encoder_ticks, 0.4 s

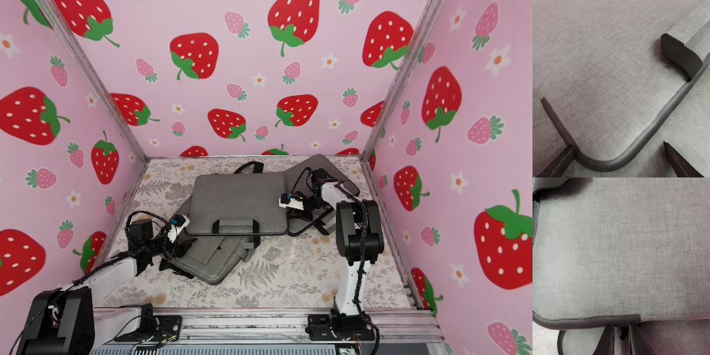R joints 5 115 80 -49 -40 -83, 378 -170 56, 3 65 -76, 100 -3 1, 15. L joints 3 71 22 3 34 34, 293 223 67, 60 -55 -58, -70 -71 -6, 71. Camera -92 -88 879, 63 1 -78, 0 -100 -2
2100,3361,2954,1488,1589,1108,15,2079,2856,2301,2085,2440,2437,71

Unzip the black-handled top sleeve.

2102,3365,2959,1487,1577,1099,15,2098,2860,2306,2073,2452,2435,70
